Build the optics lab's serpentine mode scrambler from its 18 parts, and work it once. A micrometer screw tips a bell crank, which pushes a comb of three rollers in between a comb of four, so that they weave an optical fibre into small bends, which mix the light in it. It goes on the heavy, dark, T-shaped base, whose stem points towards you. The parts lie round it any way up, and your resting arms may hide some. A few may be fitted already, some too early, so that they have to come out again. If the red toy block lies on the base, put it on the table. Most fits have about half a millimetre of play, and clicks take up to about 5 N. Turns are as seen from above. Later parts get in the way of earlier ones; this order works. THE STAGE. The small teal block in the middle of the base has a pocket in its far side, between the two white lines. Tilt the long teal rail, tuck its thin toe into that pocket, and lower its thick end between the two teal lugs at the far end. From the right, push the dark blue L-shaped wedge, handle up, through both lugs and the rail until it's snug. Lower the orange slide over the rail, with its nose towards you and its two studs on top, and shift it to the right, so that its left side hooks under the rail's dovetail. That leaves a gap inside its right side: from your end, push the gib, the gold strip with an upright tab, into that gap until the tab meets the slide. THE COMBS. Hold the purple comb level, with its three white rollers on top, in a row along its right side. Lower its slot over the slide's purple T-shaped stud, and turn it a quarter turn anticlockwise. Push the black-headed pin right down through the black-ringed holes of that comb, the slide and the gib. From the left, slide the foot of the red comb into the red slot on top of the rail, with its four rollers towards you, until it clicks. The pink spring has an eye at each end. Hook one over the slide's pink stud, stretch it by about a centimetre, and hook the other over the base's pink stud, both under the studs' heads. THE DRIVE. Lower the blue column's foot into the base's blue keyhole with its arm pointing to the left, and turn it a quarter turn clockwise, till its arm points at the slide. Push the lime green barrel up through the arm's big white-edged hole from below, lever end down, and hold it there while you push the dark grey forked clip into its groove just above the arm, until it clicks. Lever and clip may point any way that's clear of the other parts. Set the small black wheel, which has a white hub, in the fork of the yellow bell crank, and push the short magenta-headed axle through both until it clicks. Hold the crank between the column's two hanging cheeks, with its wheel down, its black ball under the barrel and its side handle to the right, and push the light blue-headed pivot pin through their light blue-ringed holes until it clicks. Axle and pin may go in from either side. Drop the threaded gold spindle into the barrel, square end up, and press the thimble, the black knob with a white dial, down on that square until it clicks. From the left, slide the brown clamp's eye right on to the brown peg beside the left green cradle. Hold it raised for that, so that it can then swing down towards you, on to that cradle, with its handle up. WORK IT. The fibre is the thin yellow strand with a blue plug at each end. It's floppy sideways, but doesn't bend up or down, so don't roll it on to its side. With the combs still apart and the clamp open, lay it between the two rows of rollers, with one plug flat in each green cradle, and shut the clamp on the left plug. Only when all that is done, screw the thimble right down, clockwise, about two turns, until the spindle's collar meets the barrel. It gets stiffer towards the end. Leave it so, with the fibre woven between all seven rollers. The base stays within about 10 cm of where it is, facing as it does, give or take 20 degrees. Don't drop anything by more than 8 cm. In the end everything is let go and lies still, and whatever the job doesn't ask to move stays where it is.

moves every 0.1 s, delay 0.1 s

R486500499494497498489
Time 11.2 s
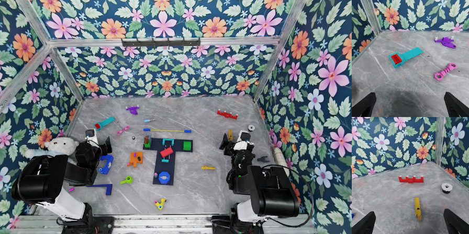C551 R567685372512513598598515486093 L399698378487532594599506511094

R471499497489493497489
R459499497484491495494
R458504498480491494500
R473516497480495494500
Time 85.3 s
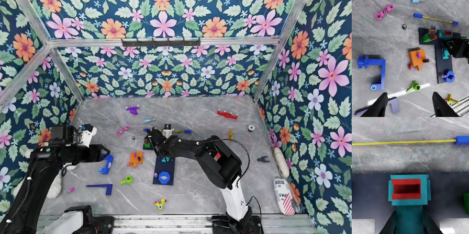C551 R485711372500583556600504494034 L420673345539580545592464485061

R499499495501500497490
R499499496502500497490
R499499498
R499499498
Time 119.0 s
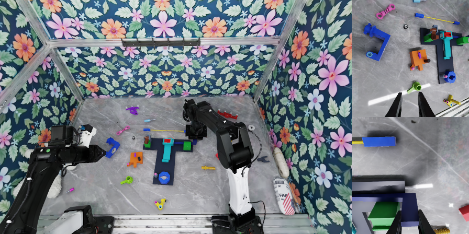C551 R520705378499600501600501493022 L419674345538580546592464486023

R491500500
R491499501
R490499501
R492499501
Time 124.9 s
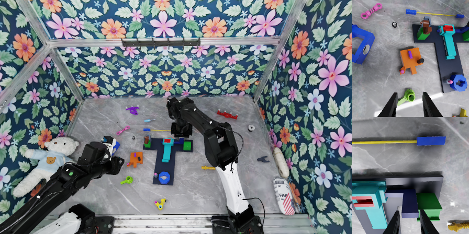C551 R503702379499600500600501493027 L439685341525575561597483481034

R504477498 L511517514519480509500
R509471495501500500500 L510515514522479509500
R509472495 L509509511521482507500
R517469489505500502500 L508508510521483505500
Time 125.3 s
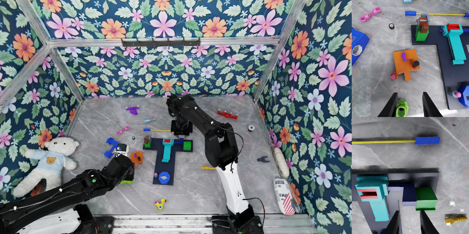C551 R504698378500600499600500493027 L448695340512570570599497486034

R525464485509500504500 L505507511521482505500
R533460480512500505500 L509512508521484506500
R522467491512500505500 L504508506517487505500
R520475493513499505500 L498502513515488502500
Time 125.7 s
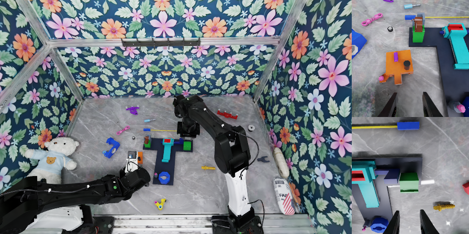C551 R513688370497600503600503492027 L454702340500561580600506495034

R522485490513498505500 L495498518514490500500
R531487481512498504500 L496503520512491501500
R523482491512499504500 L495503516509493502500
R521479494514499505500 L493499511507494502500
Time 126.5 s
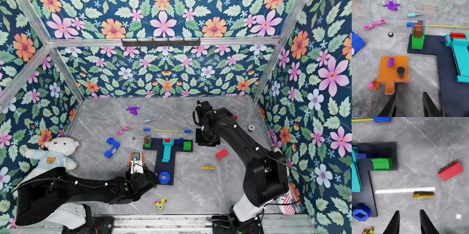C551 R531682357492598518599509492027 L455703344495552585600503503034

R522487489513497505500 L491498503503497503500
R530489481513498504500 L494499501502498503500
R522488488511498504500 L495502500501499503500
R521488488512497504500 L496503499
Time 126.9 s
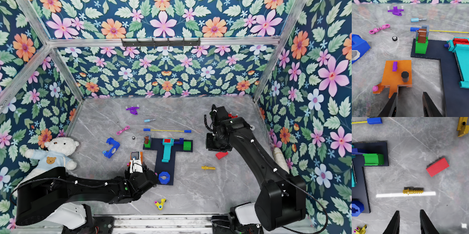C551 R540679351489596527599513492027 L454702346492549587600504506035

R522491486512496504500 L497503499
R528494480512497504500 L498502499
R520491486512496503500
R514492490511495503500
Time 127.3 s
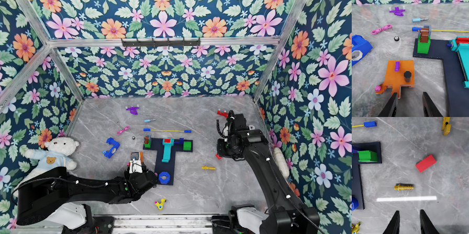C551 R549676345487592536598517493027 L453702345491549587600506506035

R511496491509494502500
R513497490508496502500
R511496491508496502500
R506496494507496502500
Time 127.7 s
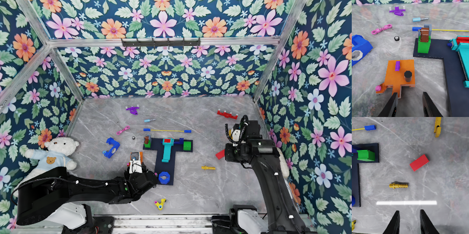C551 R554675341485590541598519495027 L453702345491549587600506506035

R504498495505496502500
R503499496505496501500
R504499495505497501500
R504499495505497501500
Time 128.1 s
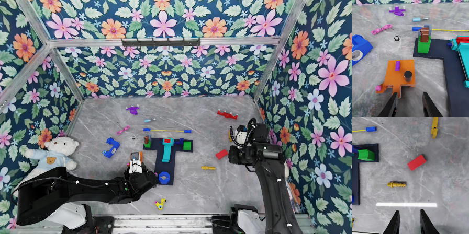C551 R556675339483589543598520497027 L453702345491549587600506506035

R504499495505497501500
R503500496505497501500
R501500497504497501500
R499500499504497501500
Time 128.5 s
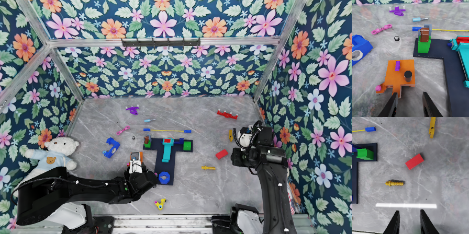C551 R558675338482588544598521497027 L453702345491549587600506506035

R498499501504498501500
R498499501503498501500
R498499501503499500500
R498499501503499500500
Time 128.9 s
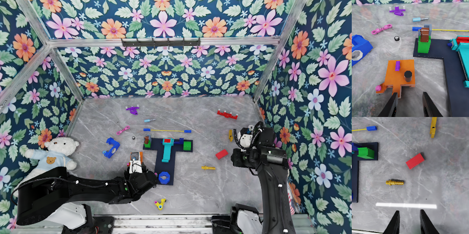C551 R558675337481588544598521499027 L453702345491549587600506506035

R499499502503499500500
R499499503503499500500
R499499504
R500499503
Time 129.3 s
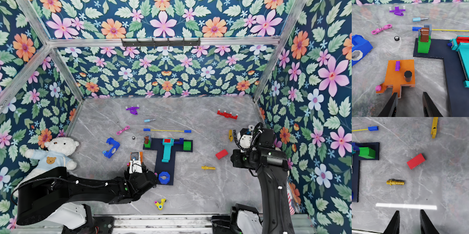C551 R557675337481587545598522500027 L453702345491549587600506506035

R500499502
hold
hold
hold
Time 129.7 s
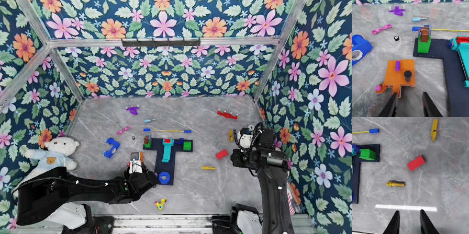C551 R557675338481586547598521500027 L453703345492549587600506506035

hold
L498503507
L496506512
L496507514
L501509513
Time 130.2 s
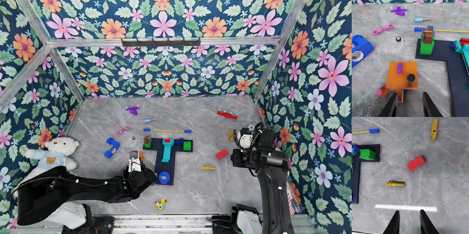C551 R557675338481586547598521500027 L451703348490549587600506508035

L504508511
L505507510
L504505507
L504505506
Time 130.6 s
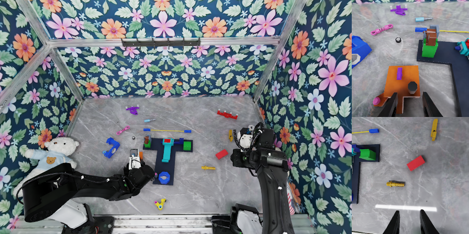C551 R557675338481586547598521500027 L451705351491549587600506507035

L503506506
L502508507
L501507507
L502506505
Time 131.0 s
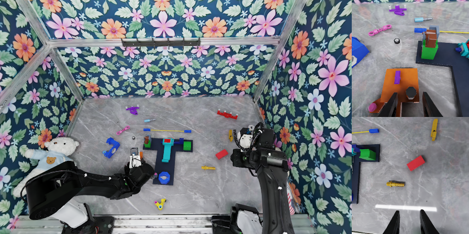C551 R557675338481586547598521500027 L451706353491549587600506507035

L503504503
L503503501
L502503500
L501503500
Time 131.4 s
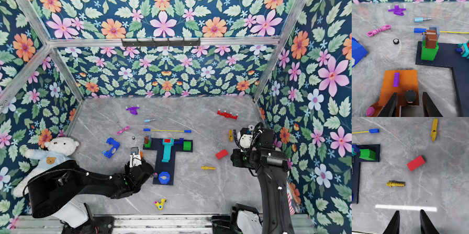C551 R557675338481586547598521500027 L451707354491549587600506507035

L501503500
L501503500
L501503500
hold
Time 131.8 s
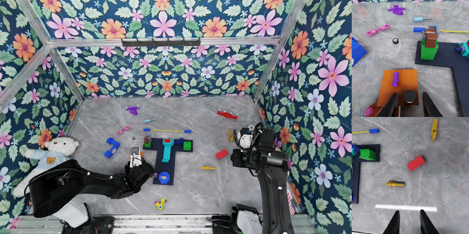C551 R557675338481586547598521500027 L451707354492549587600506506035

hold
hold
hold
L500499500499500500472
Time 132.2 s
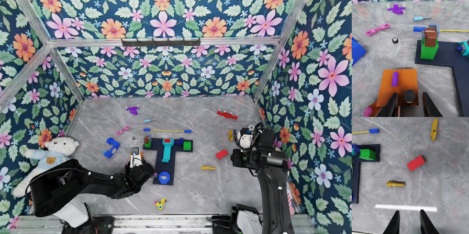C551 R557675338481586547598521500027 L451707354492549587600506506035

L500499500499500501472
L500499500500500501487
L500499500500500501495
L500499500500500501495
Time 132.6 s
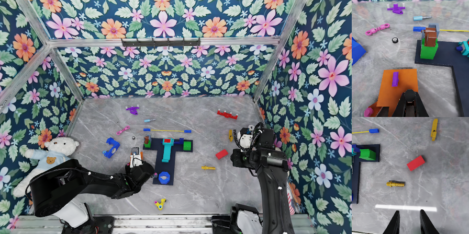C551 R557675338481586546598521500027 L451708354492549587600506506012

L500499500500500500495
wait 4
L500498500500500499490
L499495500500500497490
L499494500500500496490
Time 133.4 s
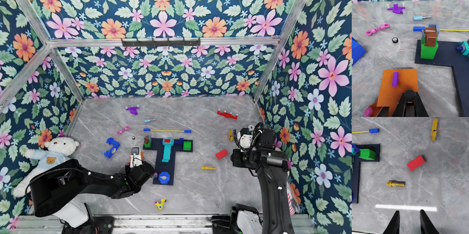C551 R557675338481587546598521500027 L451708354492550586600507506012

L499492500501500494490
L499493501501500495490
L498495500501499496490
L498497500
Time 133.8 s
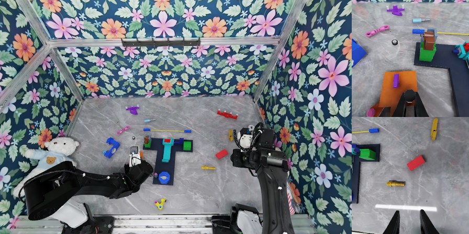C551 R557675338481587546598521500027 L452705354494550587600503505012

L498497500
L499496500
L499495500
L499495500
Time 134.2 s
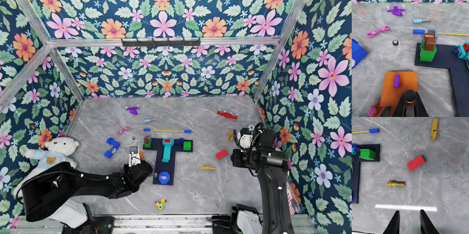C551 R557675338481587546598521500027 L451705353493550586600504505012

L500494501
L501493501
L501492502
L502491502
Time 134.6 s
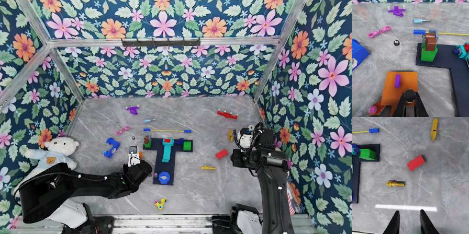C551 R557675338481587546598521500027 L450704353493550586600505505012

L502490502501500497490
L502490503501500497490
L503490503501499497490
L503490503501499497490
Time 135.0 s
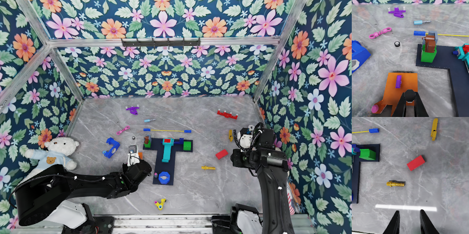C551 R557675338481587546598521500027 L450702353493551586600504505012

L503490503501499497490
L502492502502499497490
L502494502502499497490
L502495502502499497490
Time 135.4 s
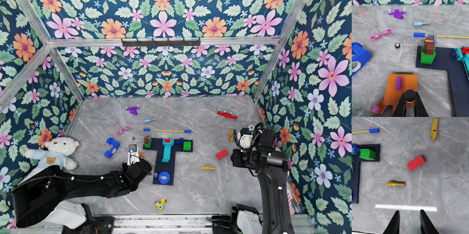C551 R557675338481587546598521500027 L450701353493551586600505505012

L502495502502499497490
L502495502502499497490
L502495502502499497490
L502495502502499497490
L502496502
L502497502
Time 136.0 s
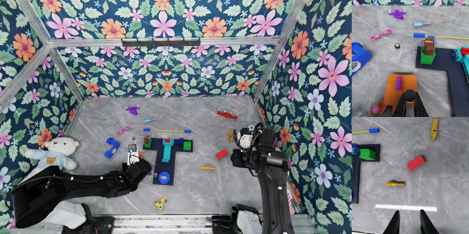C551 R557675338481587546598521500027 L451700353493550586600503506012

L501497502
L501498501
hold
hold
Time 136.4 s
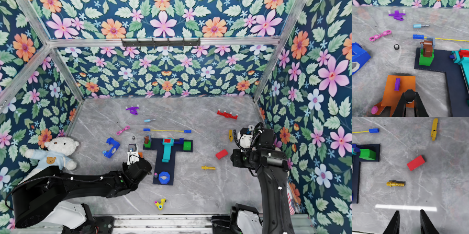C551 R557675338481587546598521500027 L451700354494550587600502506012

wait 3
L498490500497501501490
L496480499495502501490
L490478497488505503490
L483486493481509507490
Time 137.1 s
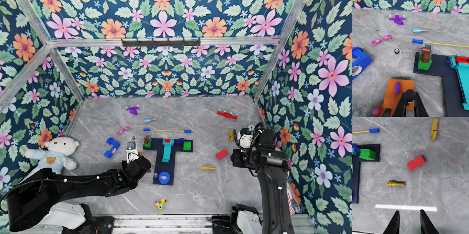C551 R557675338481587546598521500027 L451691355496549587600497507012

L478502487474512512490
L478512482470515515490
L479518479467516515490
L479518478467517514490
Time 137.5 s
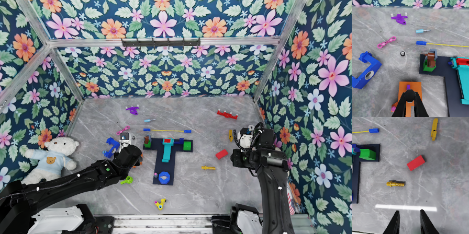C551 R557675338481587546598521500027 L444686355497564577600505500012

L479517476467517512490
L480517474467517510490
L481517474467517509490
L482518474468518509490
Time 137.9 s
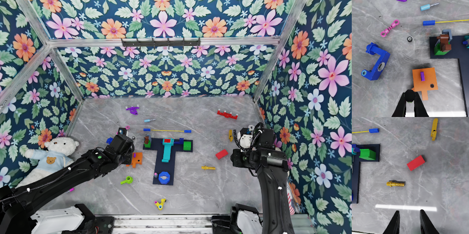C551 R557675338481587546598521500027 L437687353497581559599512489012

L482521473467518509490
L482524472467518508490
L482524473467517507490
L482523473467516506490
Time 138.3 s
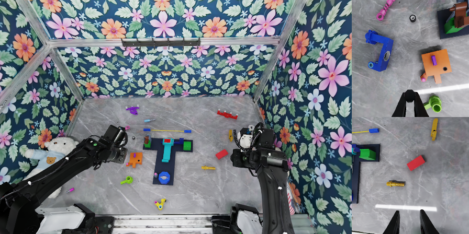C551 R557675338481587546598521500027 L430690351494593537595516474012

L483523474467516505490
L483523473468516505490
L482525473468515504490
L482525472468515504490
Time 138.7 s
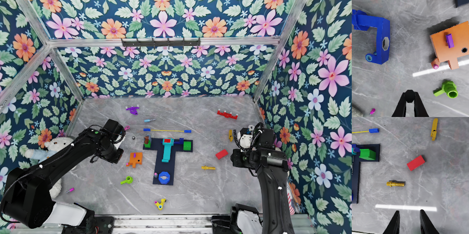C551 R557675338481587546598521500027 L423696348489598514590516460012

L482527473468514503490
L483527473468514503490
L489519476475510501490
L492518477479508500490
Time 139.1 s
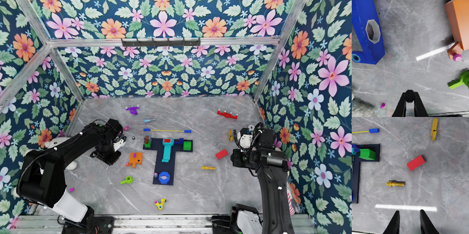C551 R557675338481587546598521500027 L418704346483598492585510448012

L494516479482507500490
L494518481483506500490
L494518481484504500490
L495513483487503499490
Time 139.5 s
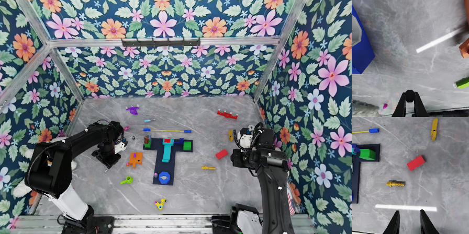C551 R557675338481587546598521500027 L416709344481597483582506443012

L497511484489502499490
L498512485490501499490
L499514485491501499490
L499515484491501499490
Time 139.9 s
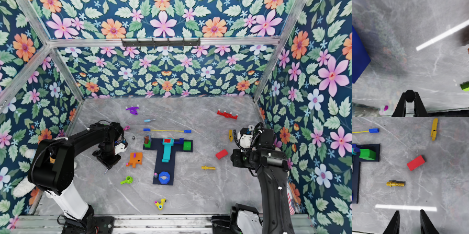C551 R557675338481587546598521500027 L416711345481597482581505442012

L498516483491501499490
L498514482490501499490
L498512481490500499490
L498509481490500499490
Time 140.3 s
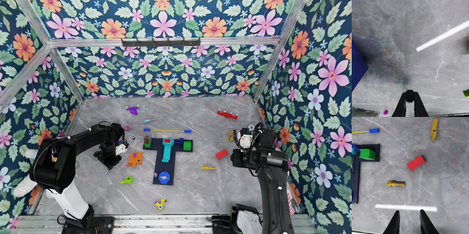C551 R557675338481587546598521500027 L416713345481597483581505442012

L498507481490500499490
L498507480490500499490
L498507480490500499490
L499506482491500499490
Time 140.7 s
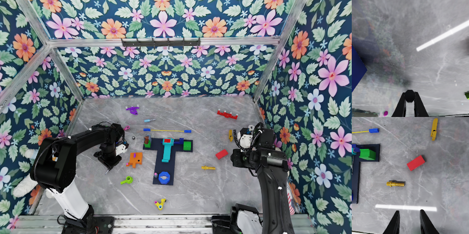C551 R557675338481587546598521500027 L415714344481596480581504442012

L500502486493500499490
L501500491496500499490
L501499495
L501499497
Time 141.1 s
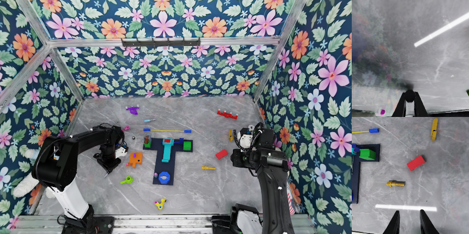C551 R557675338481587546598521500027 L415715341481595475581501441012

hold
hold
hold
hold
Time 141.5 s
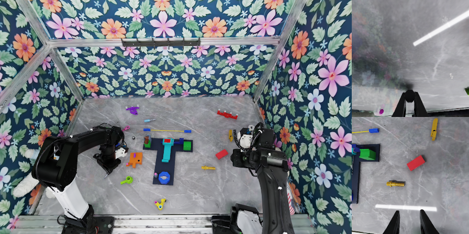C551 R557675338481587546598521500027 L415715340481595474581500441012

L500500501501500500534
L500500501501500500534
L500500501501500500525
hold
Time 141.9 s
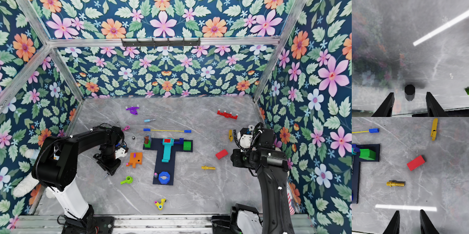C551 R557675338481587546598521500027 L415715340481595474581500441045

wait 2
L503490504
L506480507500501500500
L513469512504497499500
L519461516507494498500
L526468514512488497500
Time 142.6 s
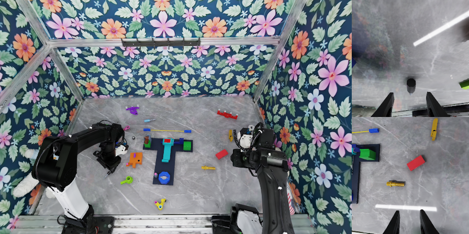C551 R557675338481587546598521500027 L417709344482596477582501442045

L529476512514483496500
L531485511516479495500
L533490514518477494500
L534493518520477494500
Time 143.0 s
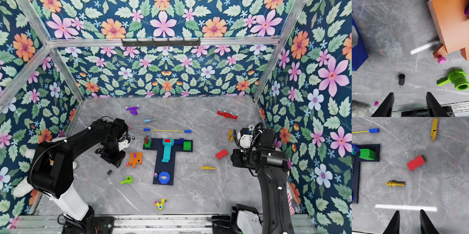C551 R557675338481587546598521500027 L426703346488599488589505455045

L534495519521476493500
L535495521522476493500
L534495522522475492500
L525495520517481493500
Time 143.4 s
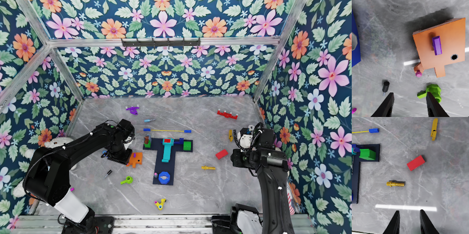C551 R557675338481587546598521500027 L436703348494600503596506474045

L522495521517482494500
L520495520516484495500
L520495519516484495500
L517494517514488496500
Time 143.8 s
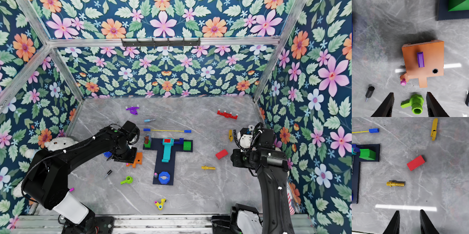C551 R557675338481587546598521500027 L442703350498599512599504488045

L512497517512490497500
L508499517511492498500
L507501515510493498500
L507502514509494498500
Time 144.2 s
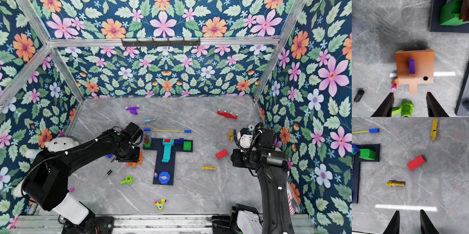C551 R557675338481587546598521500027 L444704352498598518600502495045

L507503514509495498500
L507503515508495498500
L506502514507496499500
L505500512506497499500
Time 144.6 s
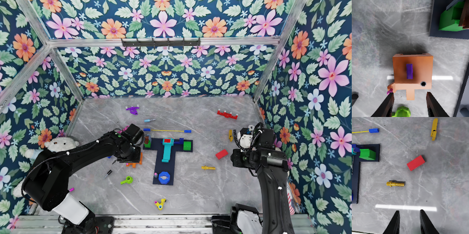C551 R557675338481587546598521500027 L445705353500598522600501499045

L504500510505498500500
L503501509505498501500
L503501508504498501500
L503501508504499501500
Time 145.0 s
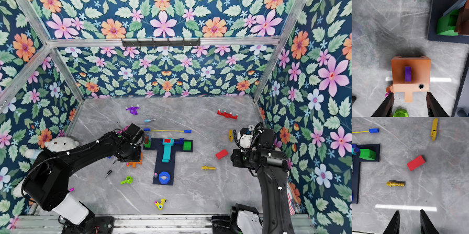C551 R557675338481587546598521500027 L446705354500597524600500500045

L502501507503499500500
L501500505
L501500503
hold
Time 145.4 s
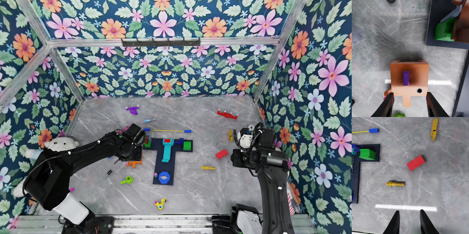C551 R557675338481587546598521500027 L446705356499596526600500501045

hold
hold
hold
L498504500500500501537
